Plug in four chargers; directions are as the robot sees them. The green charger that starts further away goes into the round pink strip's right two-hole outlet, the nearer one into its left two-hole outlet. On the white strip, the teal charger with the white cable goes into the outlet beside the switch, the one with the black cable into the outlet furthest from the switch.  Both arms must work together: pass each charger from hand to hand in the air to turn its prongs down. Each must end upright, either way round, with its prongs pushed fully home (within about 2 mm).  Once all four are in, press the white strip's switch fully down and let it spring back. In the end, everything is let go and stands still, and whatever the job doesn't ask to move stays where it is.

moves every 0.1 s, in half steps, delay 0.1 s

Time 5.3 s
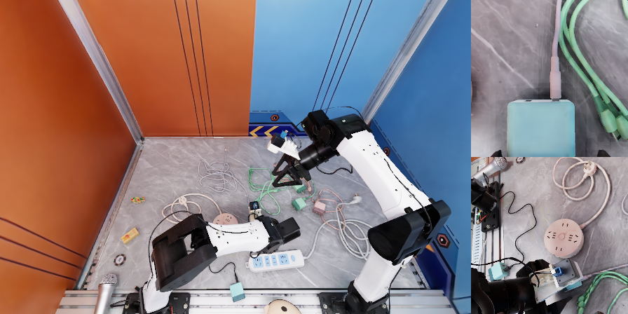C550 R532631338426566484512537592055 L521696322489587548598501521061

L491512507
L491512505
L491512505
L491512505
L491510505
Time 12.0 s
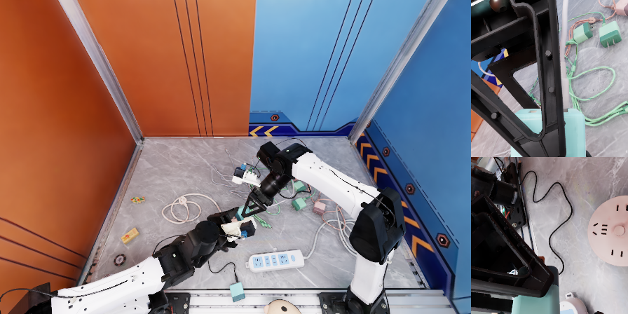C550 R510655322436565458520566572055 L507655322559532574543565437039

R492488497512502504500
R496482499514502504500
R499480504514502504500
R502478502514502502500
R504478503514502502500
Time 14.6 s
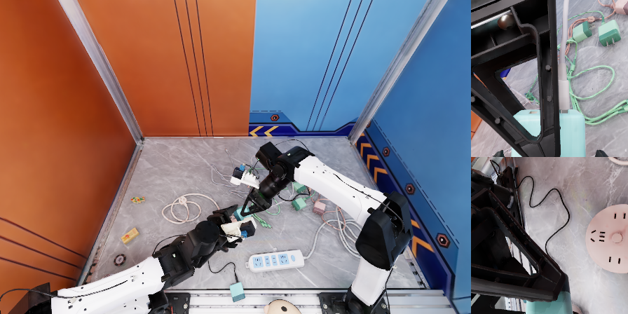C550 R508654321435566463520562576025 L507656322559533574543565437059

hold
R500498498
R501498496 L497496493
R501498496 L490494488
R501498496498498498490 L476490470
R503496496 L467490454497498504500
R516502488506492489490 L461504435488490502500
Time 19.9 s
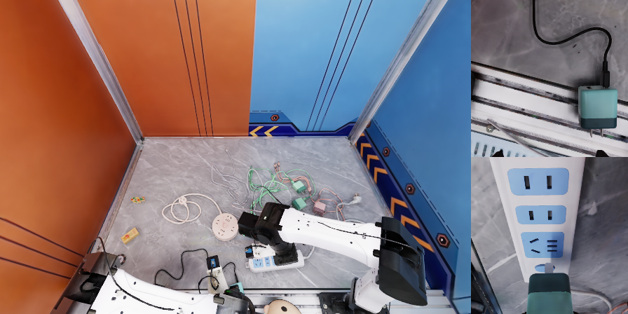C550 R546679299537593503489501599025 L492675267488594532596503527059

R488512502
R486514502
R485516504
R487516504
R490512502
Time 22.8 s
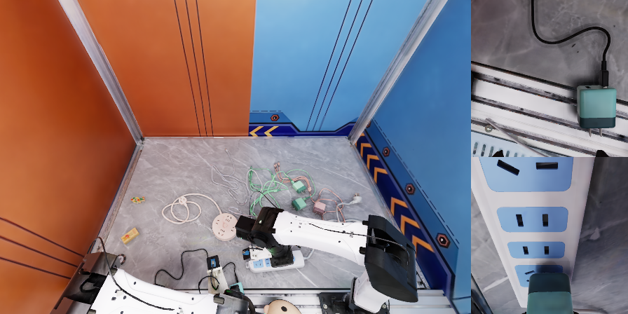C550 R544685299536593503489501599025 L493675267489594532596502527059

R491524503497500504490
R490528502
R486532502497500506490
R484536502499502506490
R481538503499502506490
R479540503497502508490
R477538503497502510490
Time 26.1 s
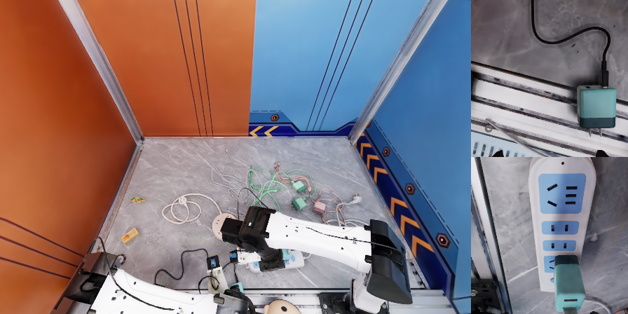C550 R533671292529596501491502600049 L493675267489594532596502527059

R487330468502516579500
R482316485502516589500
R478316497500514589500
R478346525497516574505
R473370544492514564505
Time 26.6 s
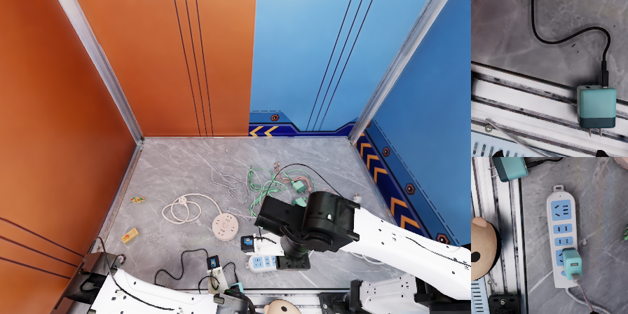C550 R532640289480598503502497600051 L493675267489594532596502527059

R466402574485512556500 L510506500
R462422589480508552500 L518510499
R458436601476506553500 L545524499500498498500
R452438602475502555500 L567532498501496494500
R453434596476500561500 L579544500501496492500
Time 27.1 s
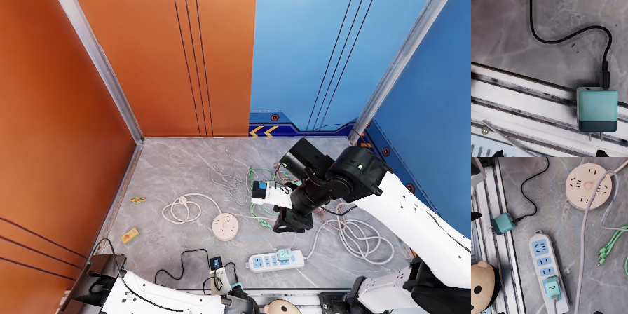C550 R528629310455589495518515597054 L496678267485594532596505528059

R451426594480500566500 L579552502500498490500
R457430572485498558500 L560560507500500490500
R461432557490496551500 L543564513500500490500
R467440527498494540500 L526564514499502492500
R476448510503494531500 L510568516
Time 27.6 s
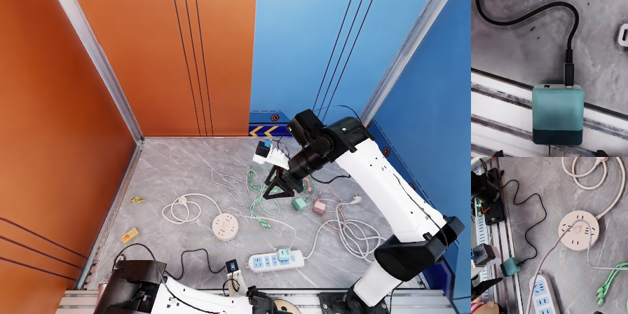C550 R523624326434573485517534592054 L505690269487594532595503531059

R486456502507494523500 L506556513
R488460502509496520500 L508546511501504494500
R491462505510496516500 L511526506501504494500
R491464507510496516500 L510516503
R491466507510498516500 L506508503
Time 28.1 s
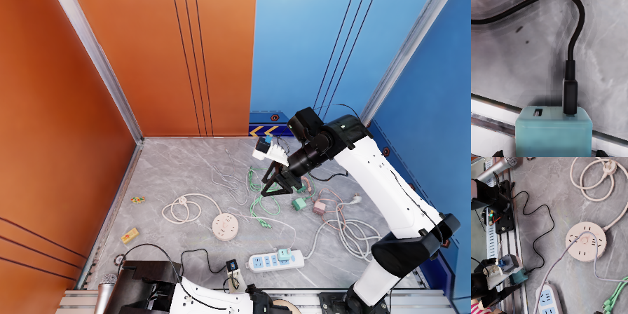C550 R522622326430569484514536592054 L506698271489594531595501531059

R493474505508498511500 L500508502
R495482503507498507500 L498506502
R498486500505498505500 L496506501
R500490500 L496506501
R500496500 L498504502
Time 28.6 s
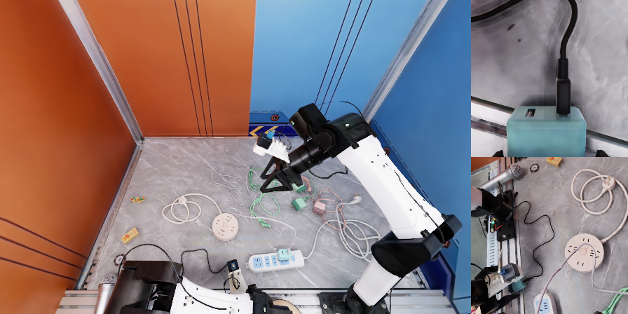C550 R521619326427567485511534593054 L506698271489594532595501530059

hold
hold
hold
hold
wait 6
L500500500500500500460
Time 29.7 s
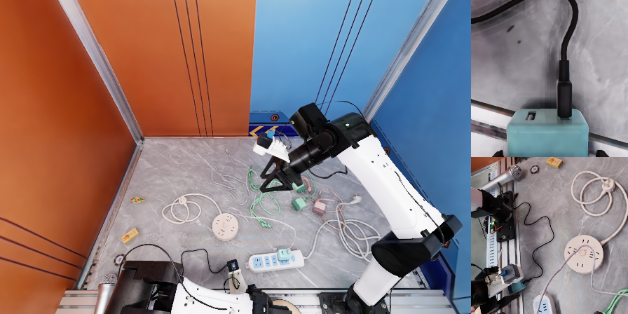C550 R521619326427567485511534593054 L505698271489594532596501529051

L500500500500500500460
L500500500500500500460
L500500500500500500462
L500500500500500500462
L500500500500500500462
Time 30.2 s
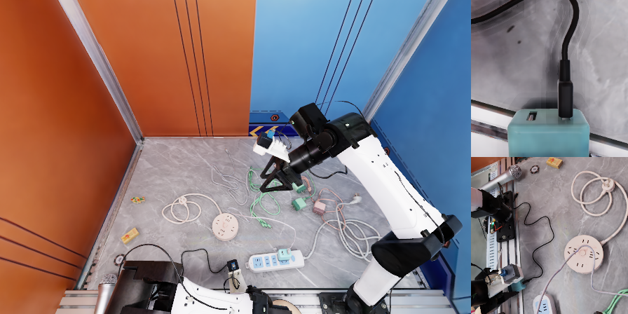C550 R521619326427567485511533594054 L505698271489594532596501529039

L500492500
L500482500
L500460502502502500490
L499438506504504503490
L501418518512516504490
L499404530519528507490
L489404547530542513490
L485408560537554520490
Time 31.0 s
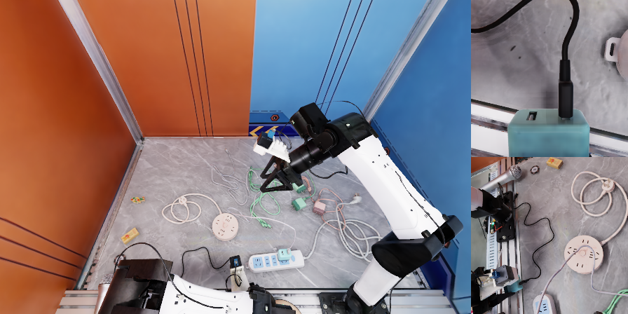C550 R521619326427567485511533594054 L506688274489591539598503520039

L483410568543562523490
L487410571547566523490
L488410575549568524490
L484412576553568526490
R496506497496500497500 L486414579553568526490
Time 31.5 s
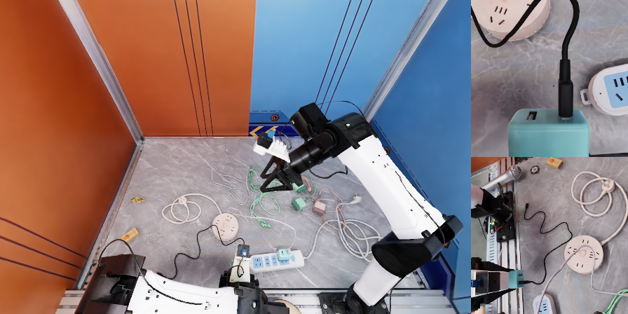C550 R521619326427567485511533594054 L503675286497578563597517484039

R493510495494502497500 L494412578553568524490
R482524487487502492500 L501410575553568522490
R472538484480502487500 L507408574556570521490
R457556475470500483500 L513408571556570521490
R449572474465500478500 L518404569556570519490
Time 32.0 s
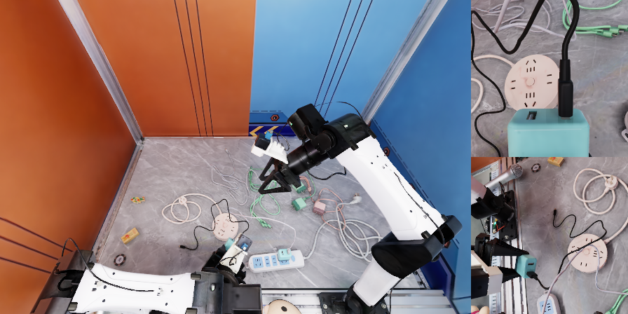C550 R518620323429568483512536592054 L497664300515560578579540454039

R446586480459502476500 L524402566556568517490
R446592482458504473500 L529400561554568514490
R456582485461504476500 L537408546545562509490
R466570487467504479500 L546414531538556504490
R477554492476504484500 L551428512527544496490
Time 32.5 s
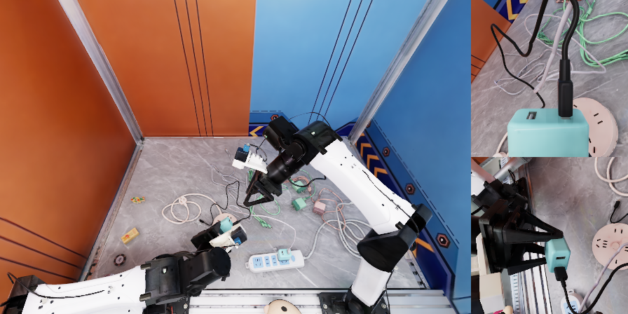C550 R510630319436571469517551584054 L494655312533545583553563444039

R487540494482504487500 L546442501520534489490
R491532495485502490500 L539448496515522484490
R492532497489500492500 L531450499511514479490
R492532497489500492500 L526448500510510475490
R492532497489500492500 L526448500508508473490
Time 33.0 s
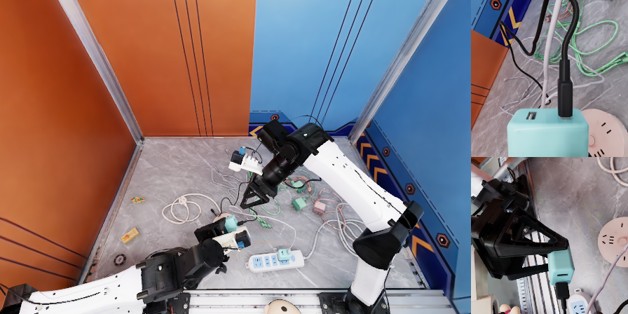C550 R509631319437571468519554582054 L497654312541544580542569441039

R492530499491500493500 L522452501508504475490
R494522499493500495500 L518462503505502479490
R498512500 L514472502504502484490
L510480502502500488490
L504486501501500492490
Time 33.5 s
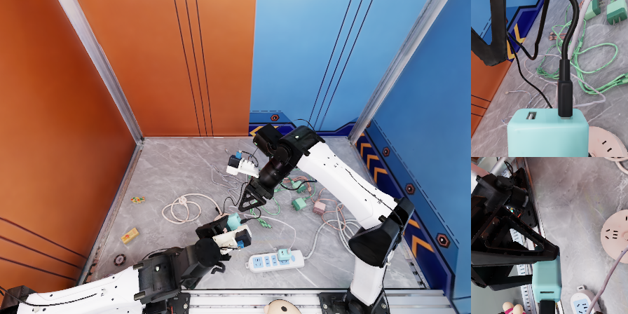C550 R508636318440572465522557579054 L500649312546538580547566442039

R500494500 L502492500
R500494500 L500494500
R500496500
R500496500
R500496500
R500496500
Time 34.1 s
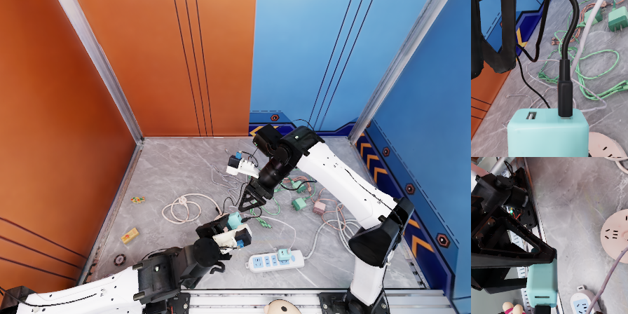C550 R508636318440571465522557579054 L500648312547537580548566442039

R500496500
R502496498
R500496498
R500496498
R500496498
R502496500
R502496500
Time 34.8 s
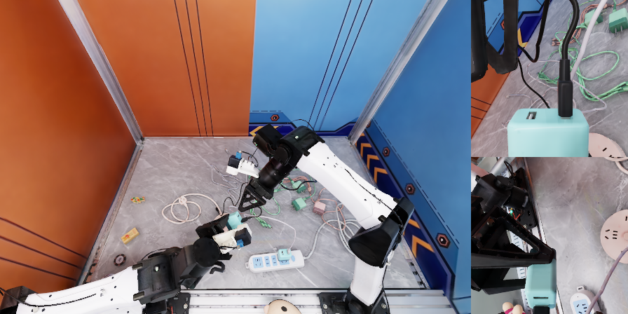C550 R508636318440571465521557579054 L500647312547536580548565442039

R500496498
L498504500
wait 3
R499500496
R495504491
R487516482
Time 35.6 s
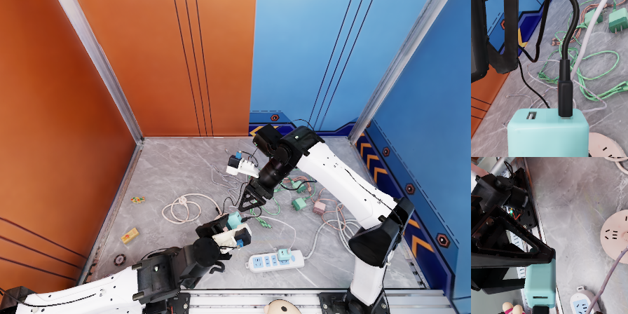C550 R508636318439571465521557579054 L500647312547537580548566442039

R480526473
R481520481
R479518489504502501500
R480518497
R483522495
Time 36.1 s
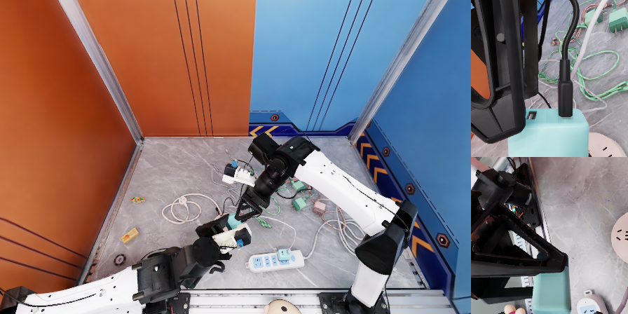C550 R505640313440571463521558579054 L500647312547537580548565442039

R483520495
R486514500
R488514500
R490514500
R488514498
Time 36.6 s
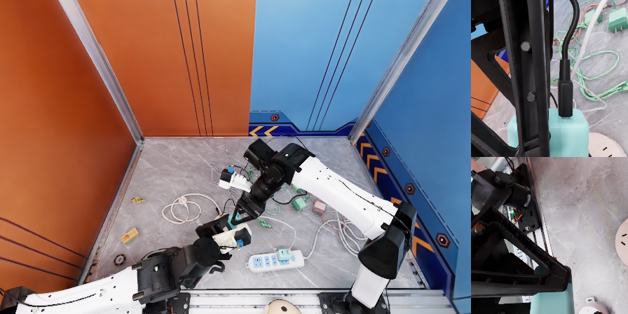C550 R502643311440571464521558579054 L500647312547537580548565442039

R490514498
R492512499
R496508501
R497504504
R497504504
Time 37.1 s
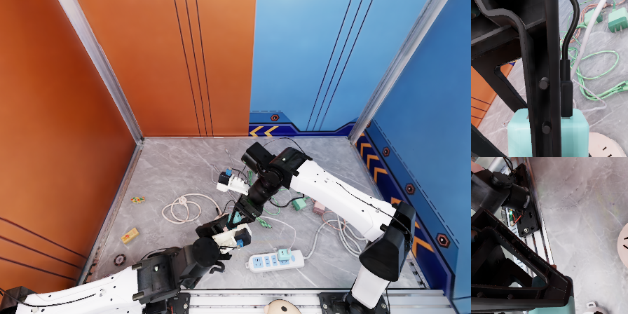C550 R501645311439571464521558579054 L500648312547537580548565442039

R500504502
R500504502
hold
hold
hold
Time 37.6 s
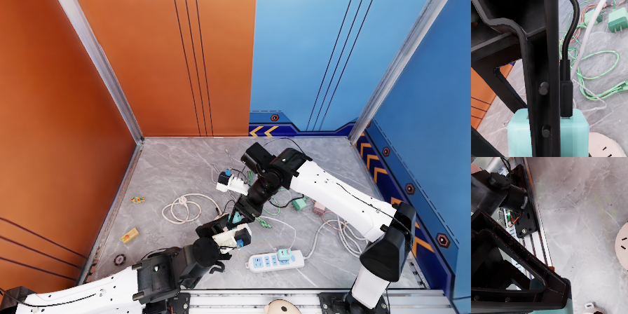C550 R501645311440572465522557580054 L500648312547537580548565442039

hold
hold
R500500500498500500460
R500500500498500500460
R500500498498500500464
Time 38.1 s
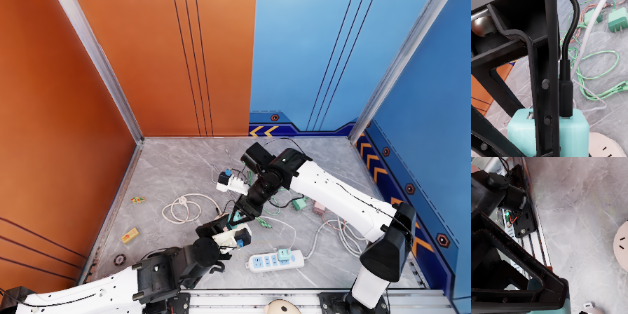C550 R501645311440572465522557580025 L500648312547537580548566442039

R500500500500500498476
R500500500500500498476
R500500500500500498476
L500500500500500500522
L500500500500500500522
L500500500500500500520
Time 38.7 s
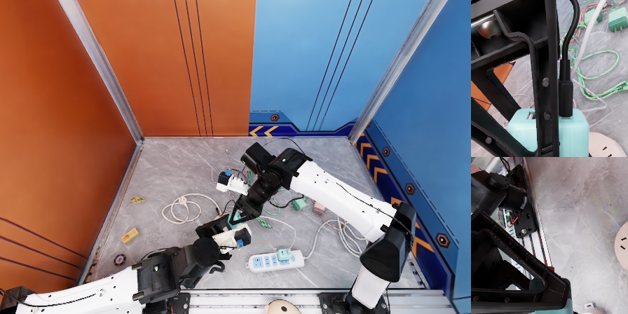C550 R501645311440572466522556580025 L500648312547537580548566442059

hold
R498496502
R498496502
L497498493
L492494487
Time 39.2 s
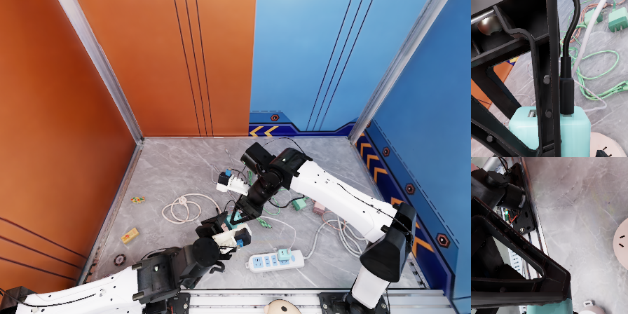C550 R501645311441573466523556580025 L500647312547537580548565442059

R500502500 L480488471
R500504498500498498490 L470484455
R509514493506492489490 L455480463486500502496
R516524486511486479490 L443474479474498500500
R530542476520474465490 L429474515456498497500
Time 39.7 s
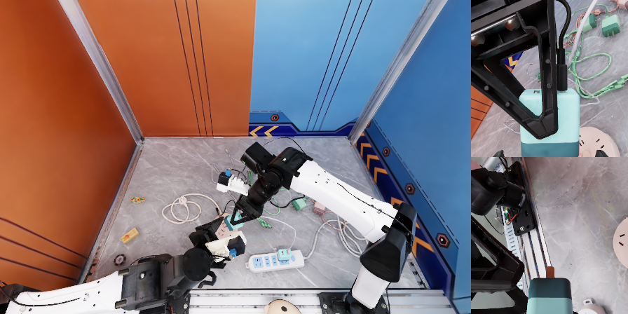C550 R502645310444576466521552583025 L493640308549537579552561440056

R543560470524468451490 L428484533440506497500
R556574466529464440490 L436496545426516495500
R566578466533462432490 L463506533416534491500
R572578469537460433490 L501514520409548484500
R575576473539460433490 L522514514409552476500
